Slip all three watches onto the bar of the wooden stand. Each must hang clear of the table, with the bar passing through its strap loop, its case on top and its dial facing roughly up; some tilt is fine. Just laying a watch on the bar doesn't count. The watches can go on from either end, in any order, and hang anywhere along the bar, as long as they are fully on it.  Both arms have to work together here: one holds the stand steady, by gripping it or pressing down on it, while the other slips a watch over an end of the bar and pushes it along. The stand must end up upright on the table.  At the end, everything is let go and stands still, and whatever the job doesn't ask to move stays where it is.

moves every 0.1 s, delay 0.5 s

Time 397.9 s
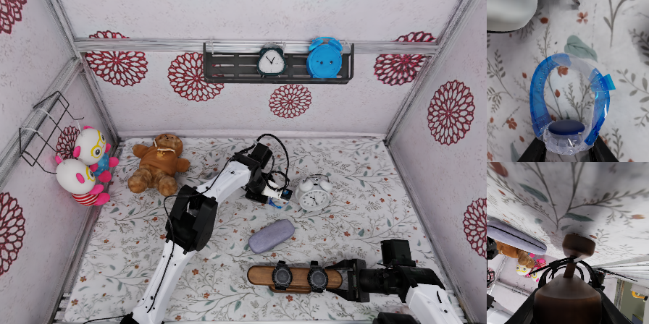C551 R561709316424561522496530405051 L524725393540590516463531413036

L501495500500500499506
L501494500
L502495500
L502495500
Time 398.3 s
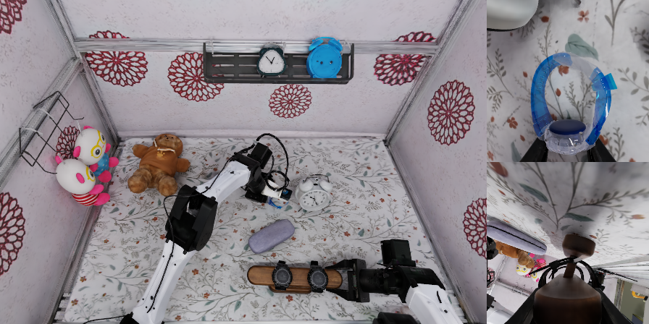C551 R561709316424561522496530405051 L524725393540590516463532413034

L502495500
L502495500
L502495501
L502497500
hold
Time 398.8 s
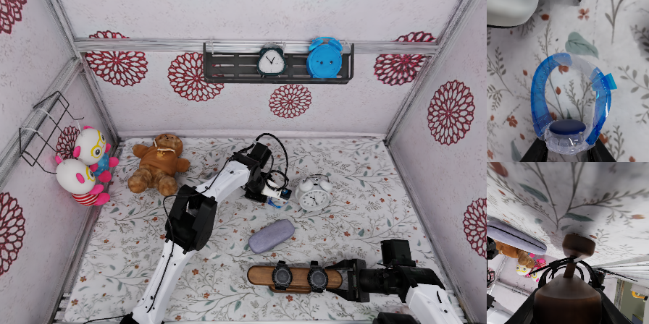C551 R561709316424561522496530405051 L523725393540590516463531412034

hold
L500502499
L500502500
hold
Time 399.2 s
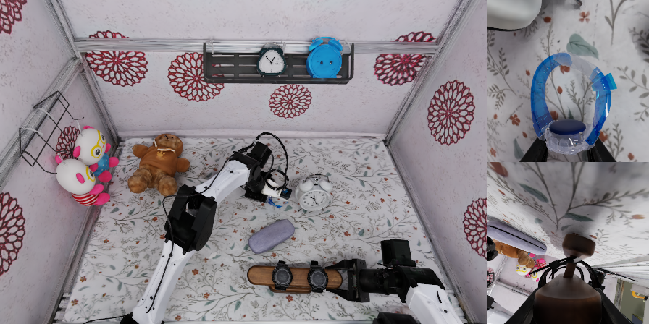C551 R561709316424561522496530405051 L524724393540590516463532413034

L500502500
L500502500
L500502500
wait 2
L497490496498498500500
L494478493496495499500
L492476487492489497500
L492476484489483495500
L491482481485479494500
L489493478482477495500
L489501477480476495500
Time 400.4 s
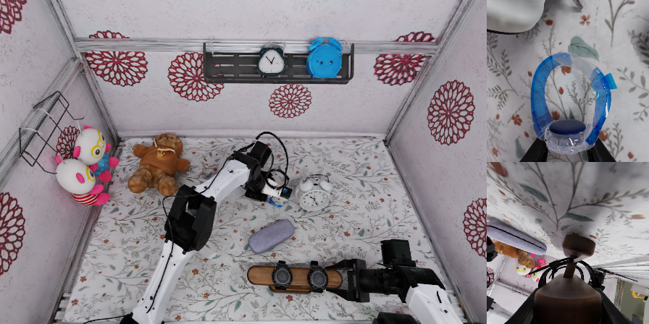C551 R561709316424561522496530405051 L524723393540590515463531412034

L488502476479476496500
L490498477480475495500
L491494479481475495500
L491493478481475495500
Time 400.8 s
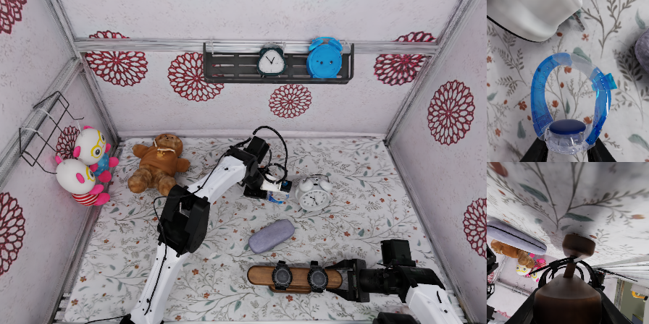C551 R561709316424561522496530405051 L522715389543589514477526406034

L492494479481476495500
L492496479481476496500
L492497479481476496500
L492497479480475496500
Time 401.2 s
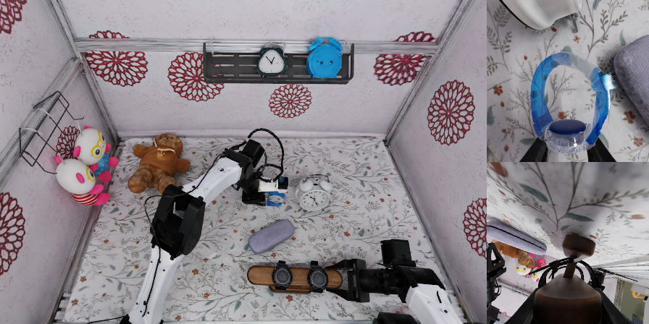C551 R561709316424561522496530405051 L519715382544589507499509400034

L493497479480475496500
L494496480481476496500
L494497480481476496500
L494497479481476497500
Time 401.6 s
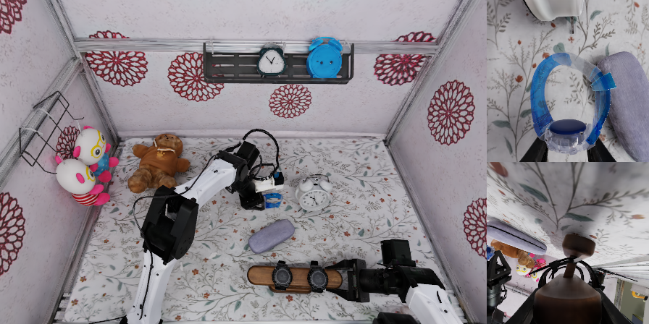C551 R561709316424561522496530405051 L516712376547588503521492403034

L494497479481476497500
L495497480481476497500
L495497480480476497500
L495497480480477497500
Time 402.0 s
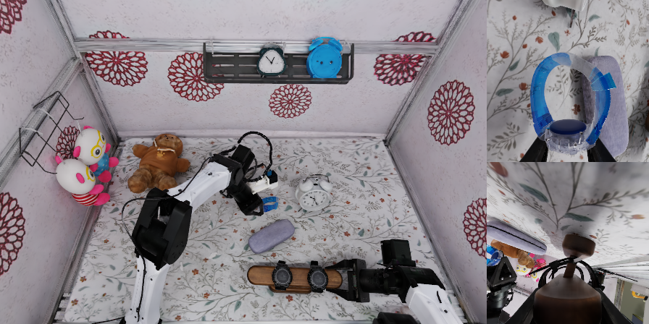C551 R561709316424561522496530405051 L514710369550586498542474413034

L494498480480477497500
L493498479480477498500
L493498479480477498500
L493497479479477498500
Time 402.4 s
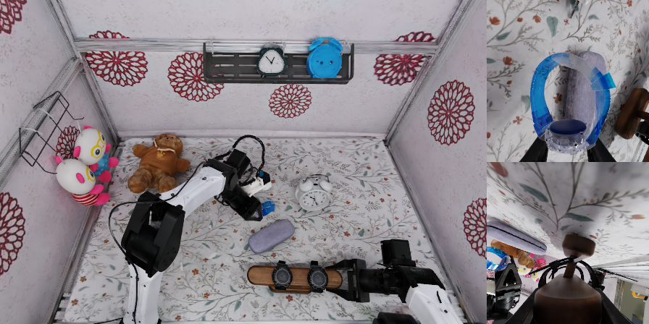C551 R561709316424561522496530405051 L513708362554584494558458430034

L493497480479477498500
L493498480479477498500
L493498479479478499500
L492498478478478499500
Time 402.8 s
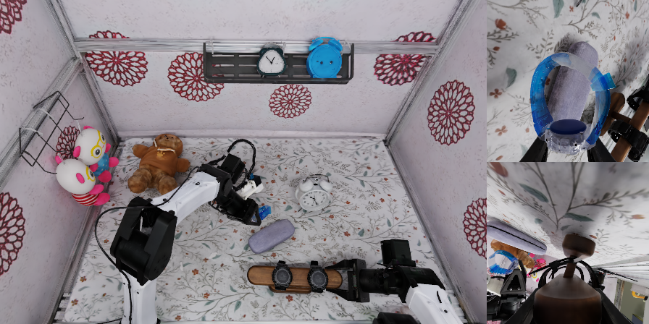C551 R561709316424561522496530405051 L511707355558581491569446453034

L492498479478478499500
L491498479478478499500
L491499479477479500500
L491499478477479500500
